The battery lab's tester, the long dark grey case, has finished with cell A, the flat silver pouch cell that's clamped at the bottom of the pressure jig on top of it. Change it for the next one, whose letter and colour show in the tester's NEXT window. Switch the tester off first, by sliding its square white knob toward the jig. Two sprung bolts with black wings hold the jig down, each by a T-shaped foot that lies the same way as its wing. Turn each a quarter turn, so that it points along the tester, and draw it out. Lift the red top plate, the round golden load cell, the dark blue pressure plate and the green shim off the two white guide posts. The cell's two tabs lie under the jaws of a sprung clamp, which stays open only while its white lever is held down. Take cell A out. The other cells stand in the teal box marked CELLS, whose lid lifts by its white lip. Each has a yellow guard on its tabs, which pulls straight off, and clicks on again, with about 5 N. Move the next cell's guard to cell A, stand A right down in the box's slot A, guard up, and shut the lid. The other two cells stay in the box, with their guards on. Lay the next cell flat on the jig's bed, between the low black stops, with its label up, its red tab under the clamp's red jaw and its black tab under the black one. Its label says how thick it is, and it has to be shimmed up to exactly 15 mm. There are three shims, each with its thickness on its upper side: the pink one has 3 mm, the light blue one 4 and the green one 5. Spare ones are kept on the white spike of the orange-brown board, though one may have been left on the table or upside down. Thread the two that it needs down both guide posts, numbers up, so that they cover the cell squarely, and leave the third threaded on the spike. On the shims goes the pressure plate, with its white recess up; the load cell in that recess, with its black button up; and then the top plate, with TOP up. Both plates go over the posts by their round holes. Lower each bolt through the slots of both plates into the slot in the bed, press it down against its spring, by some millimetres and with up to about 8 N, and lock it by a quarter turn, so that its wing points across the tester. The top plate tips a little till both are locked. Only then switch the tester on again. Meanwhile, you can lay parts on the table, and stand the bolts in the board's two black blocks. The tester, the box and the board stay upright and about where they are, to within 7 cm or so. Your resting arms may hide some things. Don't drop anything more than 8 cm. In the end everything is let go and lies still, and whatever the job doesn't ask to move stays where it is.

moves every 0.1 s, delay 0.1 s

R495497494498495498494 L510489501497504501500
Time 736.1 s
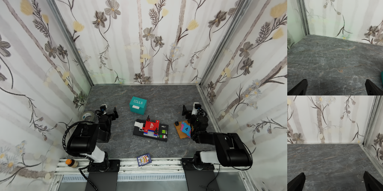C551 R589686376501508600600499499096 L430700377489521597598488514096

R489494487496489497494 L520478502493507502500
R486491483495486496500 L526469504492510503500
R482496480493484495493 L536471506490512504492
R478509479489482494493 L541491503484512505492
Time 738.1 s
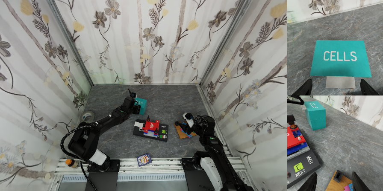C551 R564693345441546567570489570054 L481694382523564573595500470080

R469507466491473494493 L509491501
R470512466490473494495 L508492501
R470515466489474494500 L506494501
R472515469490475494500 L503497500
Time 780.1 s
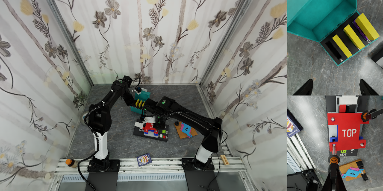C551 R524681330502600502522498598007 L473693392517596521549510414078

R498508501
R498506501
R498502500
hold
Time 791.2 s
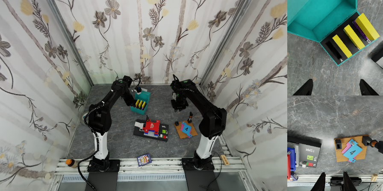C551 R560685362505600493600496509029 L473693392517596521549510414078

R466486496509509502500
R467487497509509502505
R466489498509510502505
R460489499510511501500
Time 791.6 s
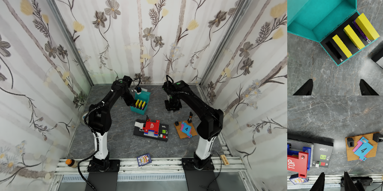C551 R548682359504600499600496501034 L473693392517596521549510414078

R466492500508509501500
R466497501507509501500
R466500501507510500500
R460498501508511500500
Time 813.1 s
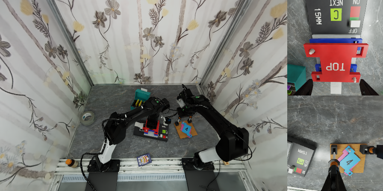C551 R568690356495598520598500521008 L515697344496600501481500402078

hold
hold
hold
hold
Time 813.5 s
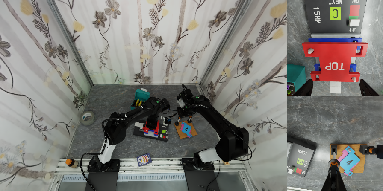C551 R568690356495598520598500521008 L514697344495600500481500402078

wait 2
R499504500
R498508500501499499493
R498510501
R498510502
R498507504
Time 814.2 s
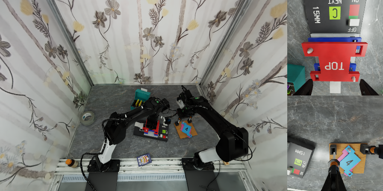C551 R569693355497598519598499521008 L514697344495600500481499402078

R497507504
R497508503
R497509503
R497509502
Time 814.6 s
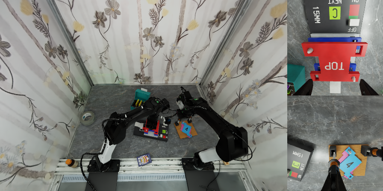C551 R568695355496598520598499521008 L514697344495600500481499402078

R498509502
R499511501
R500512501
R499513503498499498493
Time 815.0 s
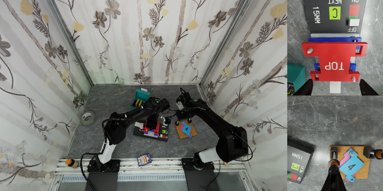C551 R568698355495598521598500521008 L514697344495600500481499402078

R499512504496499498493
R499513505495499498493
R499512507493499497493
R498508508492499497493
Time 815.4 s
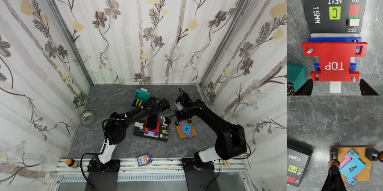C551 R568701356496598517598500521008 L514697344495600500481499402078

R497505509491499497493
R497502508491499497493
R498502505493499498493
R498501503496499499493
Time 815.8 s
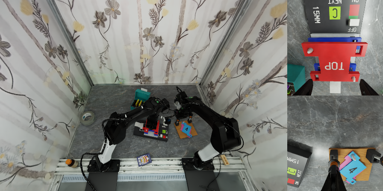C551 R567703358499599510598499521008 L514697344495600500481499402078

R499501501497499499493
R499501501
R499501502
R499501501
hold
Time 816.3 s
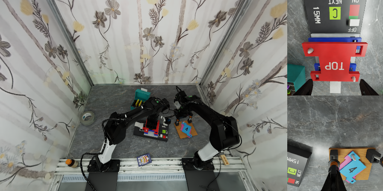C551 R567703358499600508598499521008 L514697344495600500481500402078

hold
hold
hold
hold
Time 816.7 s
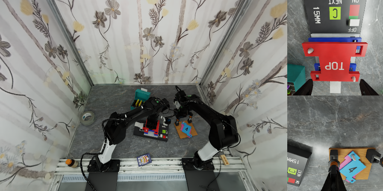C551 R567703359499600508598499521008 L514697344495600500481500402078

hold
R500501500500499500523 L503510501499500499500
R500501500500499500523 L505521501499500498500
R500501500500500500517 L507531501498500497500
L507539500497500497500
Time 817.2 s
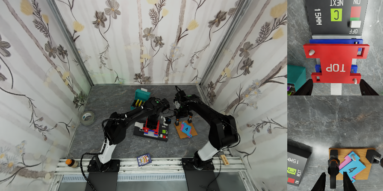C551 R567703359499600507598499522029 L515699344496600501481500402078

L507535501498500496500
L506532501498500497500
R500492499 L504526500
R500487499 L502520500
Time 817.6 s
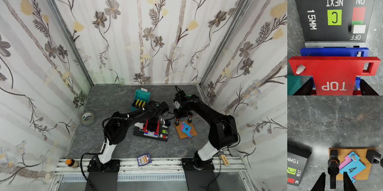C551 R567703359499600507598499522029 L516707344499600500481500402078

R500482498 L501518499
R500481499 L499517498
R501483497 L498516498
R501484496 L497516498
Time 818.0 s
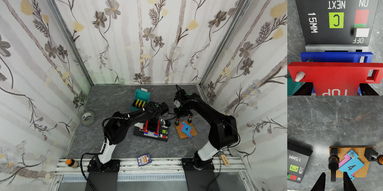C551 R567700359499600507598499522029 L517708344500600500481500402078

R501484496 L497516497
R500483497 L497516497
R501482498 L497515497
R501485498 L498513498
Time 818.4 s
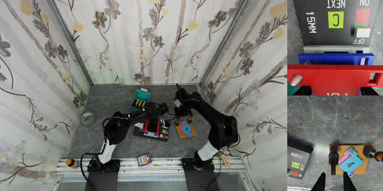C551 R567697358500600506598499522029 L517710344500600500481500402078

R501488498 L497513497
R500490498 L497513497
R500490499 L497513497
R500490499 L498510498
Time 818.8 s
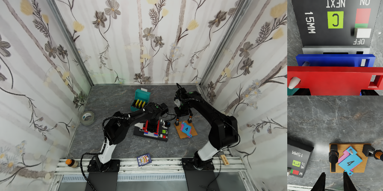C551 R567696358500600505598499522029 L516711343500600499481499402078

R500491500 L499508499
R500494500 L499505500499500500494
L499502500500500500494
L499500500500500500488
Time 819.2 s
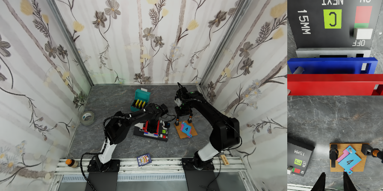C551 R567694358499600508598499522029 L516713343500600498481498402075

L500499500500500500488
L500499500500500500488
L499499498500500500488
L498499498500500501488
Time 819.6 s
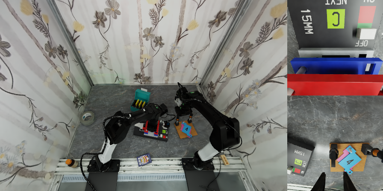C551 R567694358499600508598499521029 L516713344501600499482499402060

L498499498500500501494
L498499498500500501494
L498499499500500501494
L498499499500500501504
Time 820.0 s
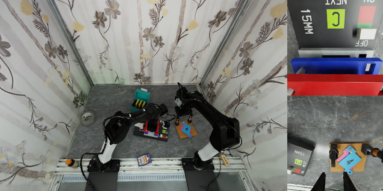C551 R567694358499600508598499521029 L516713344501600499482499402060

L498499499
L498499499
L498499499
L498499499
L498499499
L498499499
L498499499
L498499499
L498499499
L498499499
L498499499
L498499499
L498499499
L498499499
L498499499
L499492500
L500485500
L500476500
L500468500
L500463500
L501461500
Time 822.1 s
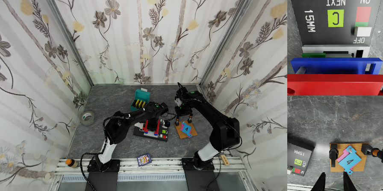C551 R567694358499600508598499521029 L516709344499600498481498402060

L501470500
L501478500
L502486501
L503488501
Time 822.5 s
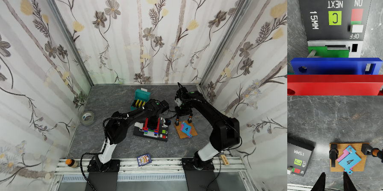C551 R567694358499600508598499521029 L516703344498600498481498402060

L502488501
L502488501
L503489501
L503491501
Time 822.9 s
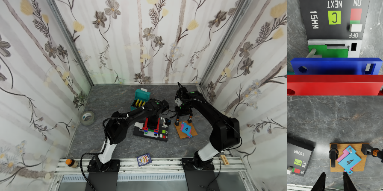C551 R567694358499600508598499521029 L515702343497600497481497402060

L505494502501500497500
L509495506503500495500
L511496507503500494500
L511496507503500494500
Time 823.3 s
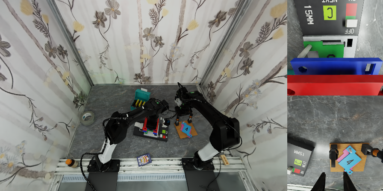C551 R567694358499600508598499521029 L514701342495600496482495402060

L510496506503500495500
L508497505502500495500
L505498503501500497500
L503499501
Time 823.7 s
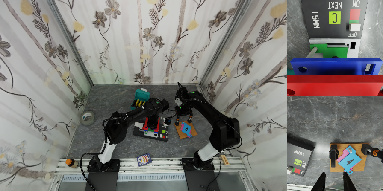C551 R567694358499600508598499521029 L516700344499600498481498402060

hold
hold
hold
hold
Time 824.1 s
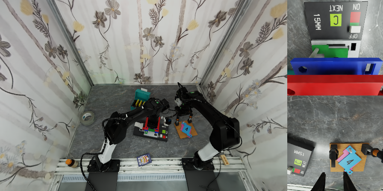C551 R567694358499600508598499521029 L516700344500600498481498402060

L488497508500496500500
L476492516500492501500
L466488521500489501500
L458489525500487502500
L455494522499488503500
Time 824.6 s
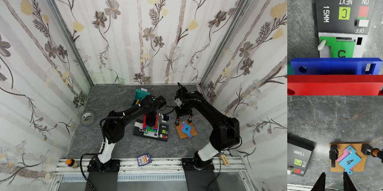C551 R567694358499600508598499521029 L510696351502600500491500400060

L456500519498489504500
L455506517497489505500
L455509517497490505500
L455509518497490505500
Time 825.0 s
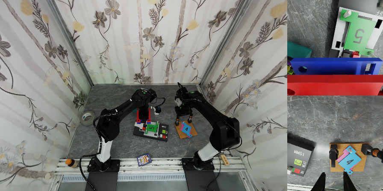C551 R567694358499600508598499521029 L497695359502600500505499400060

L456509518498490505500
L457509519498490504500
L457510518498491504500
L457512519498491504500
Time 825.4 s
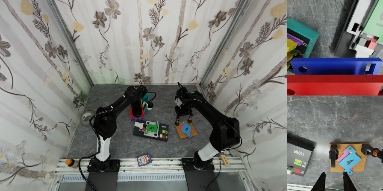C551 R567694358499600508598499521029 L485696367502600499519499402060

L457515520498491505500
L458517520498491505500
L459521521498491505500
L460525522497490505500
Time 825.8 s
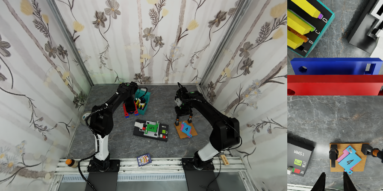C551 R567694358499600508598499521029 L472696374501600500531500405060

L461529523497490505500
L462533524496490505500
L462533525497490505500
L463533525497490504500
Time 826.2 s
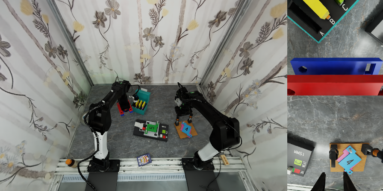C551 R567694358499600508598499521029 L461700380500600499541499409060

L465536523498490504500
L466541521497489504500
L469543520497489504500
L478536514497492504500
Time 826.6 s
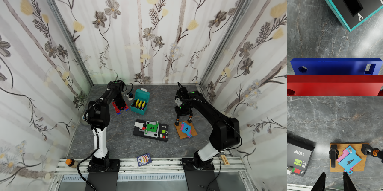C551 R567694358499600508598499521029 L451707387500600499551499414060

L484536510498493504500
L488534506498493504500
L490537504497493503500
L489541500495493503500
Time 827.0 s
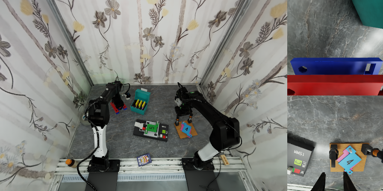C551 R567694358499600508598499521029 L447712391499600501557501418060

L490542496494494504500
L489538494494494504500
L490532494495496503500
L491530494495497503500
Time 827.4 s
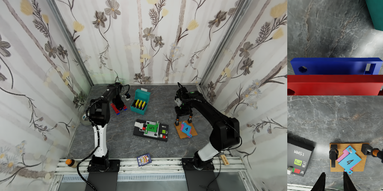C551 R567694358499600508598499521029 L446718393499600501561502421060

L492531493494497503500
L493532491494498503500
L493534490494498503500
L493531490493498503500
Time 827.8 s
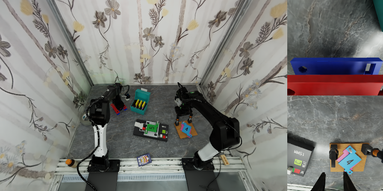C551 R567694358499600508598499521029 L445721393499600502562502421060

L493528491494498503500
L493525492494498503500
L493522492495499503500
L493522491494499503500
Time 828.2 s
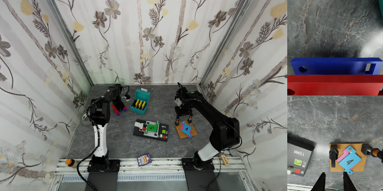C551 R567694358499600508598499521029 L445722393499600502562502421060

L493522490494499503500
L494520490494499503500
L495514492495499503500
L497505496
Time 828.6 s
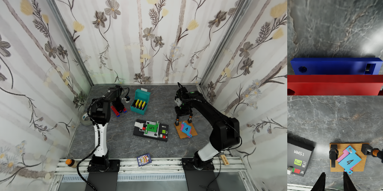C551 R567694358499600508598499521029 L444727392498600497562499422060

L499501498
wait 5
L499501499
L498501499
L498500499
L498500499
hold
L499501499500500500523
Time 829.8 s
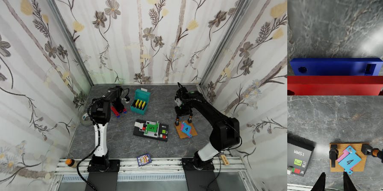C551 R567694358499600508598499521029 L444727391497600497563499422060

L499501499500500500523
L501500500500500499515
L504501500
L504501501
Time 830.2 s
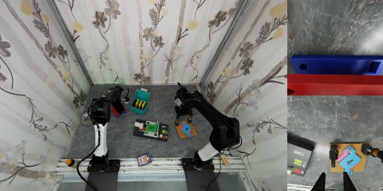C551 R567694358499600508598499521029 L442727391494600496563501422082

L505501501
L505487502
L504474503
L510456499501504498500
L516444494501508498500
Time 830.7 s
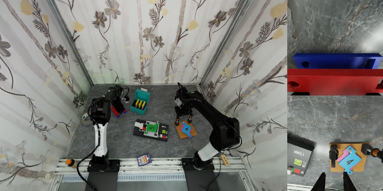C551 R567694358499600508598499521029 L443725391495600496563500423082

L524447482500512498500
L534449477501515498500
L540455474502516497500
L542464472502516497500
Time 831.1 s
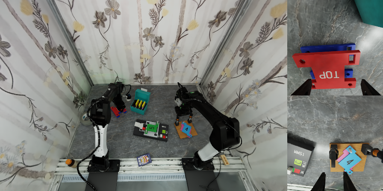C551 R567694358499600508598499521029 L449713388495600496557499418082

L539472469500516497500
L538476469500515498500
L539478470501515497496
L539478470501515497500
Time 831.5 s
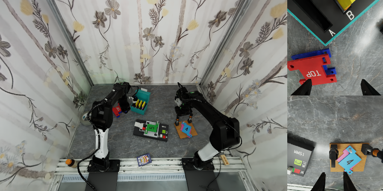C551 R567694358499600508598499521029 L463706380496600496542498409081

L539478470501515497500
L539479471501515497500
L539481469501514497500
L539482469501514497500
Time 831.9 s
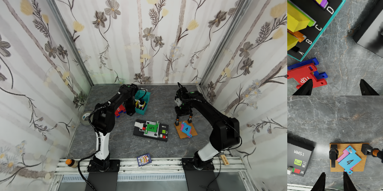C551 R567694358499600508598499521029 L474703373496600497530498405079

L539483468501514497500
L539483469501514497500
L538484469501513497500
L537484469501513497500
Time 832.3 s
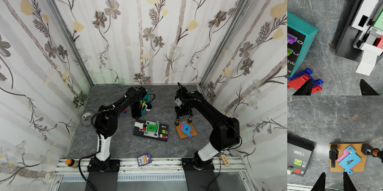C551 R567694358499600508598499521029 L488701363496600497514497401079

L538484470501513496500
L539483471502512496500
L540483472502512495500
L539484474502512495500
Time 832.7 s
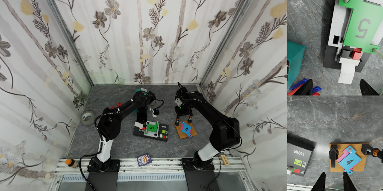C551 R567694358499600508598499521029 L498700355496600497501497400079

L535488477501510496500
L529491481501508496500
L522498485500506497500
L518505487499505498500
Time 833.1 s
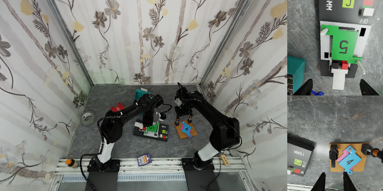C551 R567694358499600508598499521029 L509697348499600499489499401079

L516508490499505498500
L515508492500504498500
L514507493500504498500
L513508493500504498500
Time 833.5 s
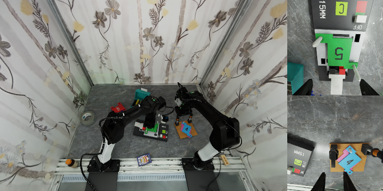C551 R567694358499600508598499521029 L512698346499600499486499401079

L512509492499504499500
L512509492499504499500
L511508492499504499500
L509506494500503498500
